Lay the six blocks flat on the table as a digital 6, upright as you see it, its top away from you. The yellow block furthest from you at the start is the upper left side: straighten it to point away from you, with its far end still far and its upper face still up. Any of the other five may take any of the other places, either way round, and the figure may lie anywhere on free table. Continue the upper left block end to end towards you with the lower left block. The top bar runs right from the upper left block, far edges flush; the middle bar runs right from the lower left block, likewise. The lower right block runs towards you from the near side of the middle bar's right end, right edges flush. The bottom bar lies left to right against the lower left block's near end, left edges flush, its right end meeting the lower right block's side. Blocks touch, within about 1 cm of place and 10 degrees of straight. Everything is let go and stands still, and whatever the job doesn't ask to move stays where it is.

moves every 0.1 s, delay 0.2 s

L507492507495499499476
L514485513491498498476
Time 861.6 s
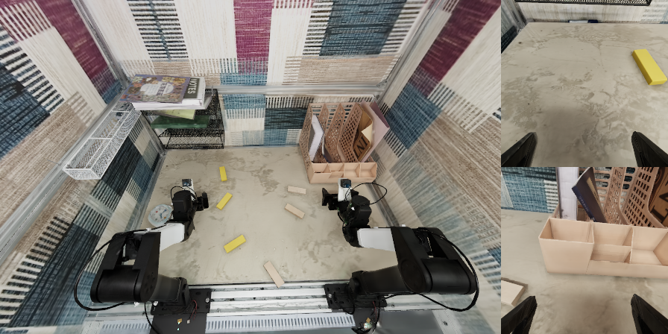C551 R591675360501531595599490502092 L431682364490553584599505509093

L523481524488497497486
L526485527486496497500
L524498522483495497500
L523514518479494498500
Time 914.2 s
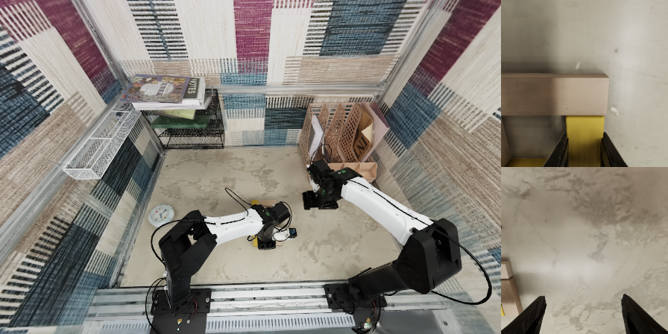C551 R563671338500599514600499503074 L518698312513599499499499400035

hold
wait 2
L500482500
L500464500
L492453501500500496500
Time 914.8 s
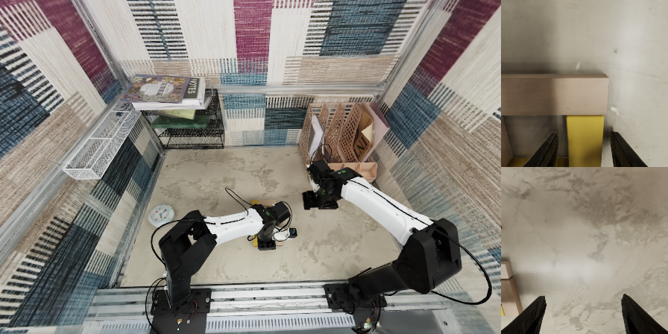C551 R563671338500599514600499503074 L518698312512599499499499400052

L482449500501500492500
L468457499500500489523
L460468498499501488523
L463482495498502490513
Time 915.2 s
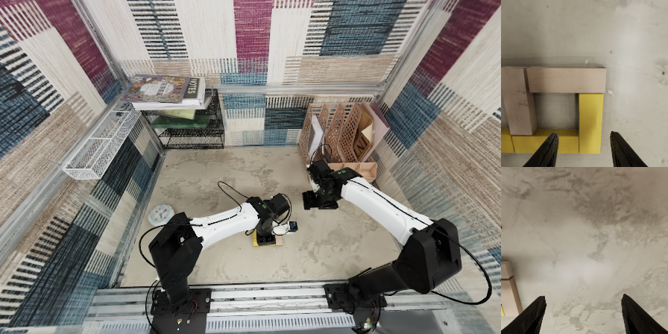C551 R563671338500599514600499503074 L516683315520598501500501400062

L465485495499503489500
L468483495500504487500
L469481496500504487500
L468485498501505485500
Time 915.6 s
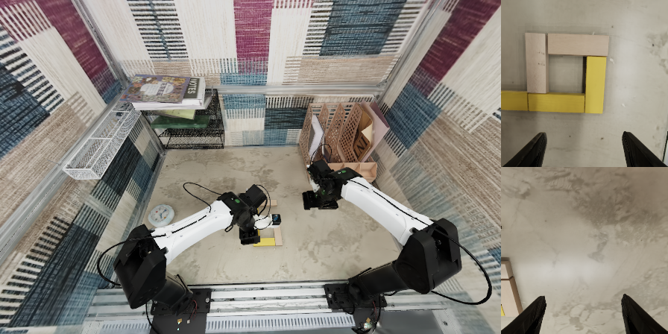C551 R563671338500599514600499503074 L502677315529596500503499400075

L466492497500506485500
L470499494499506487500
L474499494500506486500
L479498493501507486500
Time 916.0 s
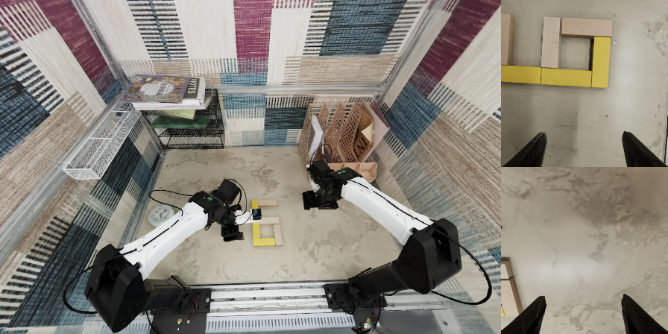C551 R563671338500599514600499503074 L489674318540591502505499400075

L479497493501506487500
L484496493502506489500
L492497491501507491500
L495498490501506492500
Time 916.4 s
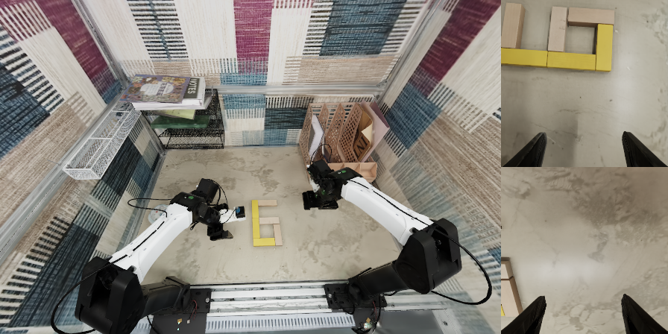C551 R563671338500599514600499503074 L480673319550587502504500400075

L495498491500505492500
L494499491500504492500
L494499492500503493500
L496500491499503493500
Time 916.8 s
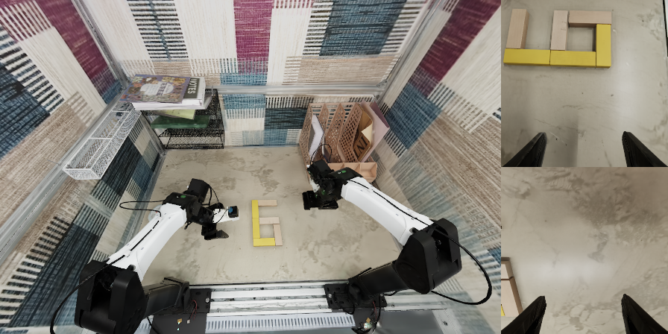C551 R563671338500599514600499503074 L477673320554584502502501400075

L496499491499503493500
L496500491499503493500
L499501491499503494500
L502502490498503496500
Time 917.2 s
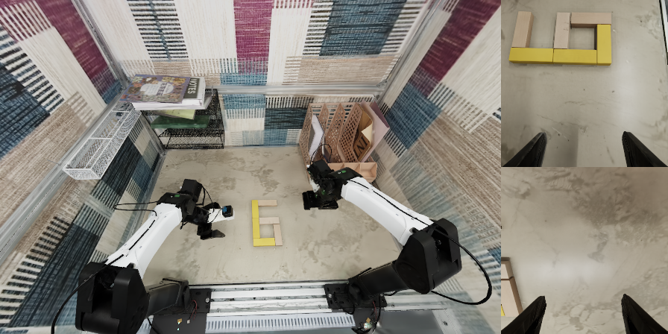C551 R563671338500599514600499503074 L474672320558581503501502400075

L504502490498503497500
L504502491497502497500
L504502492497501497500
L504502492497501497500
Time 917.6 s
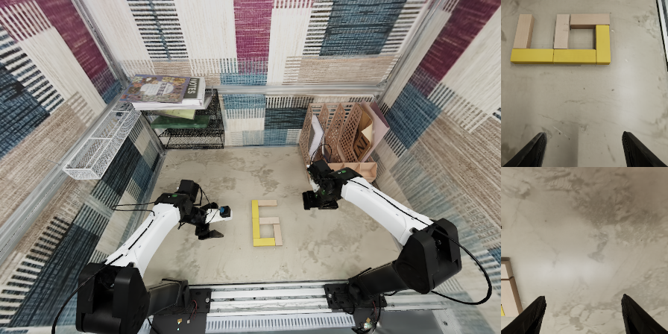C551 R563671338500599514600499503074 L474672320559581502500503400075

L503502493498501498500
L502501495
L501499497
hold
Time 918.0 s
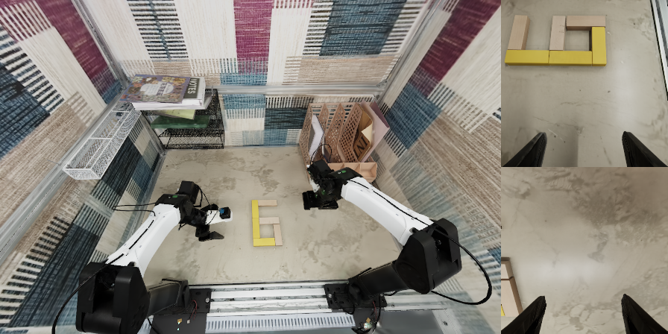C551 R563671338500599514600499503074 L475673318561580500499501400075

hold
hold
hold
hold
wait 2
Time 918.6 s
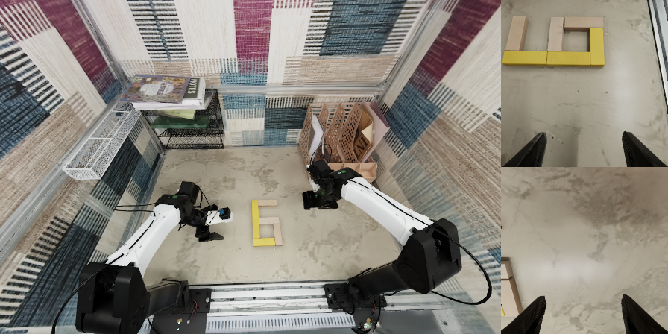C551 R563671338500599514600499503074 L475672318561579500499501400075

hold
hold
hold
hold
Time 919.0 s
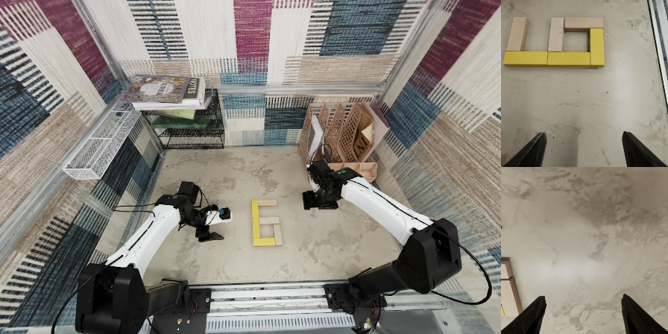C551 R563671338500599514600499503074 L475672318561579500499501400075

hold
hold
hold
hold
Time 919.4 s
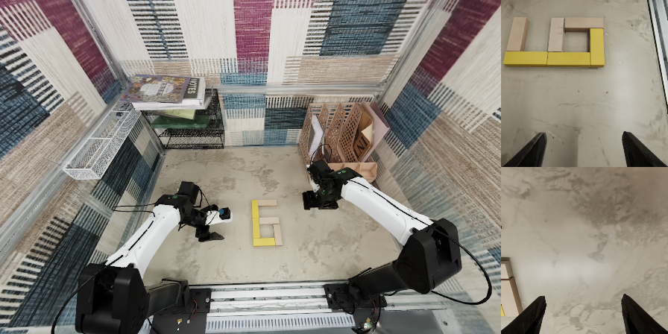C551 R563671338500599514600499503074 L475672318561579500499501400075

done
